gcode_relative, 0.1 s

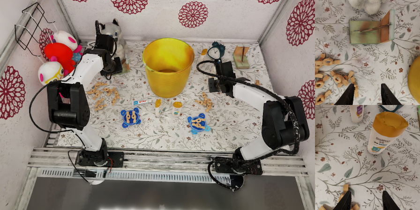R 381 -221 92, 62 0 -78, 12 -99 10, 42. L 404 283 140, 46 1 -89, 26 -96 13, 38. Camera -190 34 873, 49 3 -87, 5 -100 -1

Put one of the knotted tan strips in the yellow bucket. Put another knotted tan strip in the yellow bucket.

T1 G91 G1 X-3.9 Y7.0 Z0.8 A0.5 B4.7 C0.8 S40.4
T2 G91 G1 X-8.3 Y1.2 Z-10.2 A-0.2 B4.8 C0.3 S37.8
